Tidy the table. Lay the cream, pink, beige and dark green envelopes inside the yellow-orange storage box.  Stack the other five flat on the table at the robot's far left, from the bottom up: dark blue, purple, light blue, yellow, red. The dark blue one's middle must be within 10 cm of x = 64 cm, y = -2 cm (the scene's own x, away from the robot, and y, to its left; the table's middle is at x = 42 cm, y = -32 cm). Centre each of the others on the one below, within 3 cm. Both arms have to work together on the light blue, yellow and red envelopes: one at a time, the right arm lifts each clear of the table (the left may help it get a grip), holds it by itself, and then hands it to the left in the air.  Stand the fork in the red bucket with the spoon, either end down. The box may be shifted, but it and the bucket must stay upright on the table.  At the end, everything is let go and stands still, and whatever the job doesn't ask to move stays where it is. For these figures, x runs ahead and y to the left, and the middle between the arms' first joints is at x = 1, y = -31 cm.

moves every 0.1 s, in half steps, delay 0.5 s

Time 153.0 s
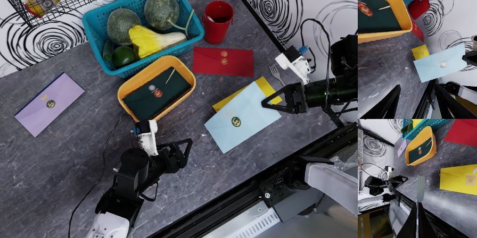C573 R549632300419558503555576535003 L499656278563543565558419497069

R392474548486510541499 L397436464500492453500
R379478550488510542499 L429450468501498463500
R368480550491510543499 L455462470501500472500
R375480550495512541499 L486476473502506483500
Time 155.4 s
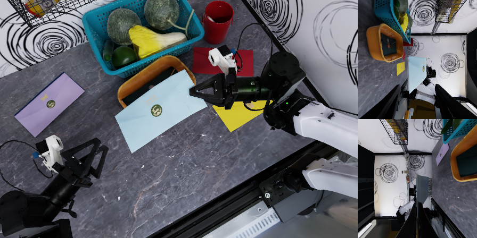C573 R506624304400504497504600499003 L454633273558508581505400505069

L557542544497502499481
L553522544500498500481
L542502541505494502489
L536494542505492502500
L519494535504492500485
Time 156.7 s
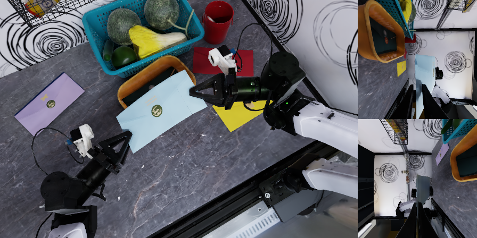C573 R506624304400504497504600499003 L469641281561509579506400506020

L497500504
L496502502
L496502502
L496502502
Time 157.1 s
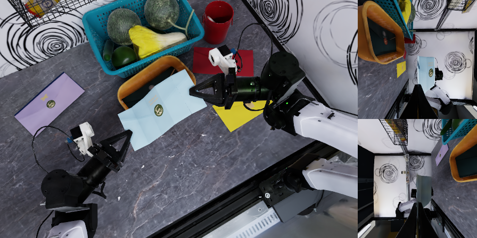C573 R506624304400505498505600499003 L469641282561508579506400506003

L496502502
L496502502
hold
R501498497500498500539
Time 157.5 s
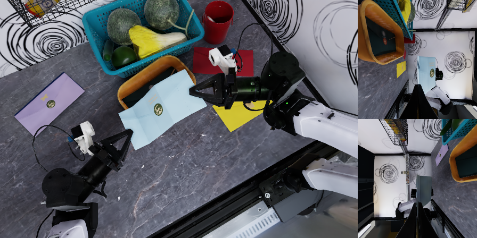C573 R506624304400505498505600499003 L469641283561508579506400506003

R501498497500498500539
R505498502500500500525
R508498507 L504504495
R528496510 L487496484496500502498
R547496511500506500500 L468488474496498505498
R574506515503504494500 L430470453492492511498
R590522511503498485500 L402452434491488518498
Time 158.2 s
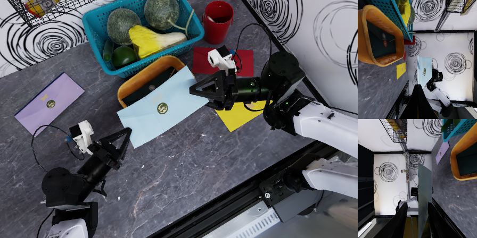C573 R506624303400505495505600499040 L468641284559508580506400506003

R583552511506486468500 L385454428484488522498
R566566508508474455500 L384466430478490523498
R554580503511464444500 L386488456473492521498
R560606498510460434500 L393506473471494518498
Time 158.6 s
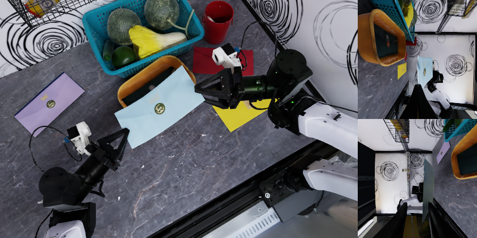C573 R508623303400504495504600500040 L467641284558511581506401509003

R571616494512456424500 L399522506472498515498
R584616492517452416500 L399530531473498514498
R589616485520446410500 L397536561478498514498
R596616476518440407500 L393534579482494514498
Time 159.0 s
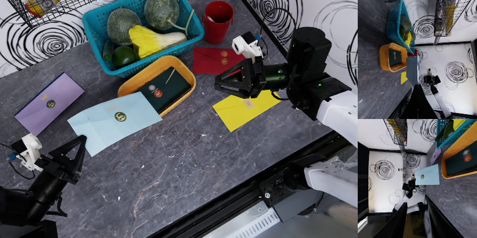C573 R520622309401514493514599508040 L442628276542518589517402512003

R596608467514442411500 L384530593486490516498
R593598467511448417500 L380528598487488518498
R588590478511454422500 L379530591490488519498
R583586490511456422500 L380536582489488517498
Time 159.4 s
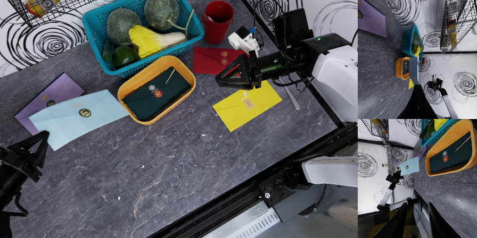C573 R524632315409538485536592518040 L422628281533533588523406526003

R585584498510460425500 L397560550490492512498
R589582505509462427500 L411578524490496507498
R609578517507470437500 L439592496489498508498
R625576531504476448500 L455590483486502512498
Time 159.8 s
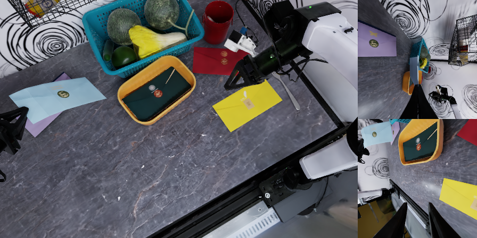C573 R534645316435572474560569540040 L404633298526542587528411535003

R647572547500482462500 L469584476486504516498
R664572558498488474500 L476582472485504519498
R661566555495490482500 L475590470483504520498
R646560549495488487500 L477600465480502517498
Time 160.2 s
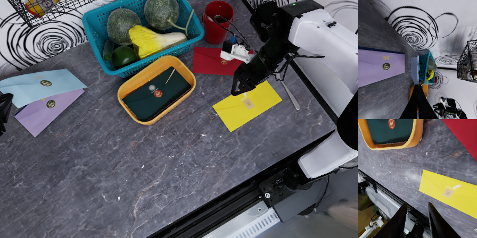C573 R543656318465590473569544558040 L387643308519548586532414541003

R610546532494484489500 L477610460477502517498
R582536518491484491500 L478614458477502517498
R551524498489486492500 L479602461479502516498
R531516486487490493500 L481588465482504514498
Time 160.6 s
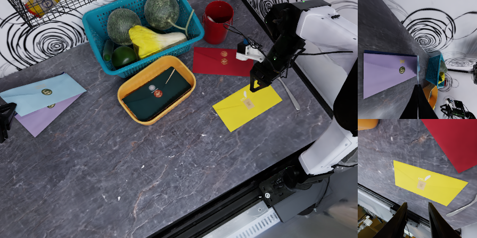C573 R562666327480595474572532561040 L382655306515555582538420546003

R519512476487492493500 L487558475488504511498
R516512475486494494500 L492536481492502506498
R516512475486496494500 L495522482497502504530
R516512475486498494500 L497520481498502501530
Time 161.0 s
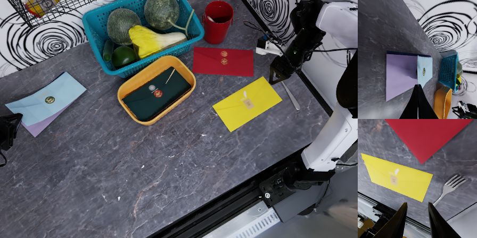C573 R578671336482596477572529563040 L379667303511563577543427553003

R513510477486498496500 L496516480497502499521
R509506479489500497500 L495512478
R507502483492500498500 L496502471
R502500487 L498492462
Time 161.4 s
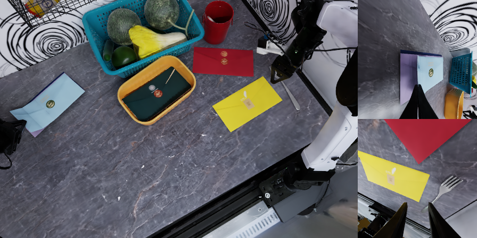C573 R579672337483596477570528566040 L377676300508568573548434557003

R500500491 L504472452499502498540
R499500494 L510448447499502498540
L520410453502504499540
L526382464505504502523
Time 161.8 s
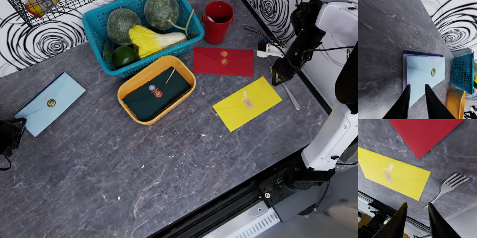C573 R581673335486595473570529566040 L376676299507569572549434558031

L531392468505506502514
L533416469504506498500
L531458472499506494500
L526484477498504492500
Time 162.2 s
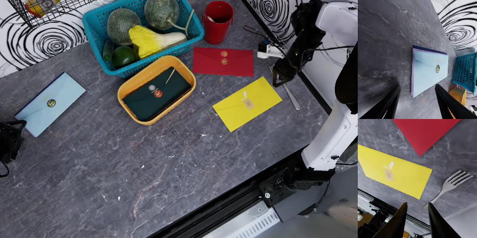C573 R581673334486595471570530565040 L376676294507571570547436561074

L522494482499504494500
L518490486502504495500
L516486487503504496500
L514484488503504496500
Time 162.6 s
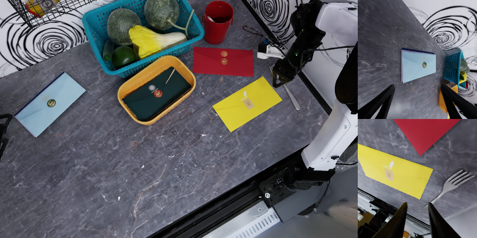C573 R581673334486595471570530565040 L377660291504569572550436558092

L513484491
L506484494
L503490496
hold
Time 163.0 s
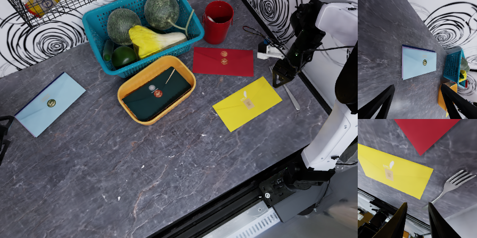C573 R581673334486595471570530565040 L378661290506570571548436560092

L499504498
hold
hold
hold
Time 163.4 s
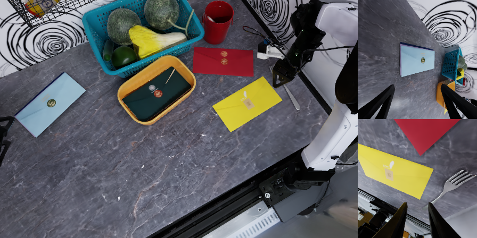C573 R581673334486595471570530565040 L380658289508569572548435558092

L521500505502504504460
L540498508504508507460
L586490518508518511460
L618474530515526519460
L648464544521532527460
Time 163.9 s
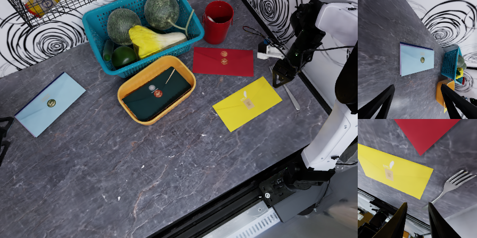C573 R581673334486595471570530565040 L380658289508569572548434558092

L657460548523534531474
L652462548525532534492
L645466548527530533500
L644468546527528533500
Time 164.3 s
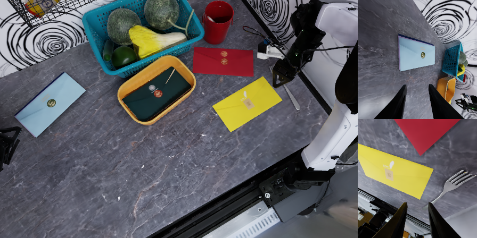C573 R581673334486595471570530565040 L388660287511570571550434556035

L644468546526526532500
L645466548526526532500
L645466548528526531500
L644468546528524531500
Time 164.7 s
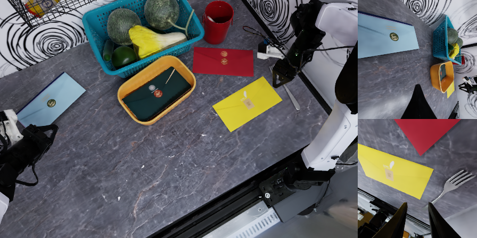C573 R581673334486595471570530565040 L417656291520565573567436538000

L646468545528524531500
L648468544528524531500
L647466547528524528500
L649464555528524528500
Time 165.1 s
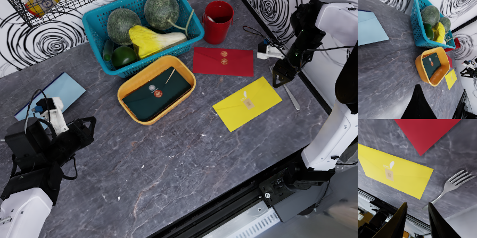C573 R581673334486595471570530565040 L444653296528561574581443516000

L652470560528524528500
L652488556526524527500
L651502551526524527500
L646524549525522525500
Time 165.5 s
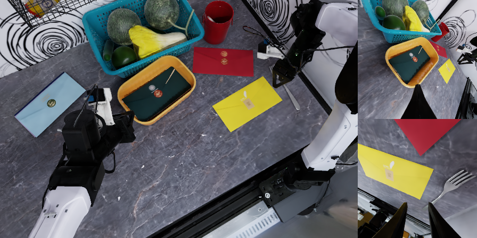C573 R581673334486595471570530565040 L471651298535558574588453494000

L643536549525522525500
L642556547524522524500
L642570545526522523500
L641582543525522521500
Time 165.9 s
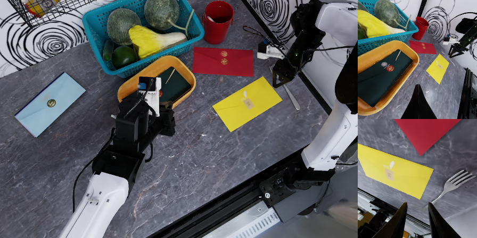C573 R581673334486595471570530565040 L494647303542554573590464475000

L640590542526522520500
L632586541525520518500
L626580537525520516500
L598558532522514511500
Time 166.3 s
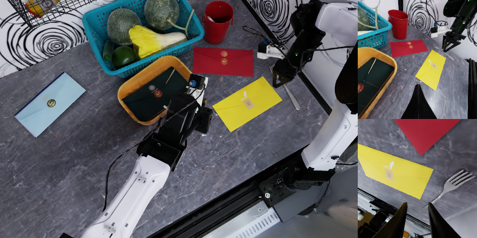C573 R581673334486595471570530565040 L521655308549554569587479455000

L574544524518510509500
L541526517514504506500
L524514515511500503500
L513512511507496501500
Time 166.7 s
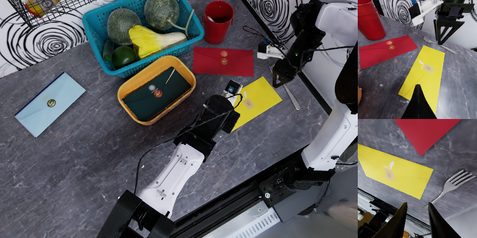C573 R581673334486595471570530565040 L542671312553555565580491441000

L511512512507496501500
L510514511504496500500
L512514510504496500500
L509514509
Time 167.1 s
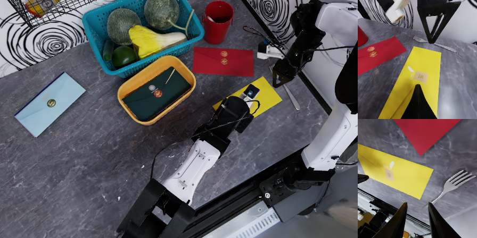C573 R581673334486595471570530565040 L552677314556553563575498434000

L505510504
L505502502
L506494499
L506494499
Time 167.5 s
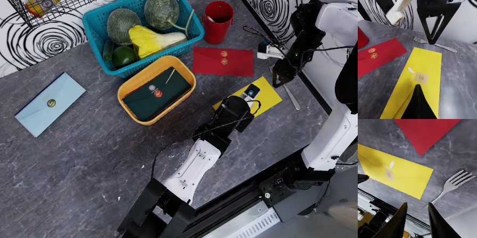C573 R581673334486595471570530565040 L553677315556553564576499434000

L504496498
hold
hold
hold
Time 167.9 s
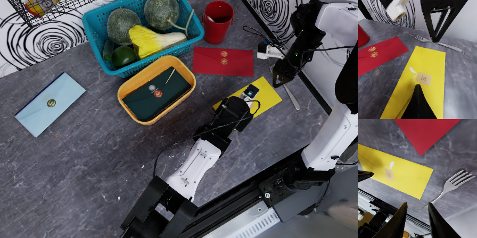C573 R581673334486595471570530565040 L553679316554552566577501436000

L501504502486490494500
L502506504474480489500
L502514504459470486500
L496530497447464485500
R500518500500502500500 L493546490438462485500
R500534500 L488558486433460485500
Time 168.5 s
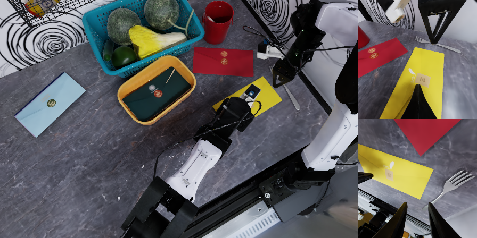C573 R581673334486595471570530565040 L553678316555551566577500436000

R500546500 L484562483432460486500
R502548504 L483560482434462487500
R500548504 L480562479450472495500
R502550504 L479564477462484502500
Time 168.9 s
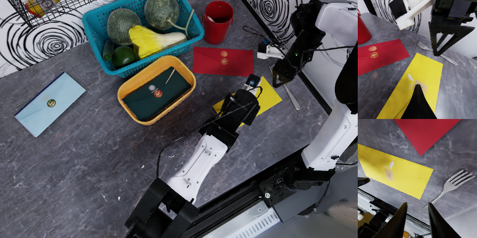C573 R581674334486595471570530565040 L556674319552554566583484447000

R503548501 L481562476473492505500
R503544501 L483552482482496505500
R502534499 L471590463474498516500
R501528497 L458634446465500523500
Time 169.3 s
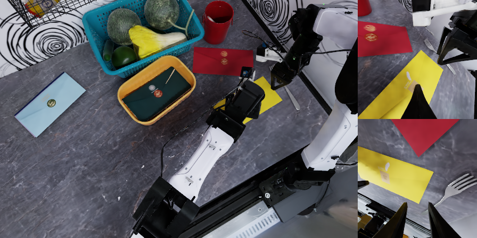C573 R581677333486595472570529565040 L558675320548563561588465467000

R497524495 L458630446466500525500
R495522491495502498500 L463612452470500520500
R488520486493502499500 L464602453472500519500
R483520482493502499500 L464602453472500519500
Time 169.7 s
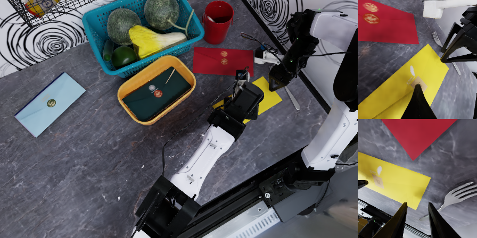C573 R581682334486595473570529566040 L557681319545569556589461477000

R477514483 L464602453472500519500
R472512481 L464602453472500519500
R466512479 L464600453472500519500
R466512479 L463600452471500522500
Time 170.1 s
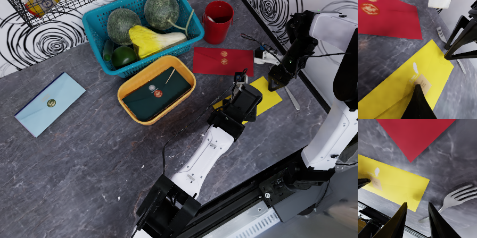C573 R581683334486596474570528566040 L556684318544571555590462479000

R460512489502504508500 L463600452471500522500
R450512495507504514500 L463600452471500522500
R452510494517508527500 L461600453471500522500
R452508491526510541500 L461600453470502520500
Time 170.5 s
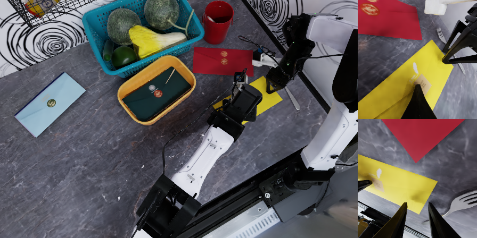C573 R579683332487595473571528565040 L556684318544571555590461479000

R453502489533514553500 L461600453470502520500
R452498487532514560500 L463600452471502522500
R459494483526518558500 L465600451471502522500
R466490479520522555500 L465600451471502522500
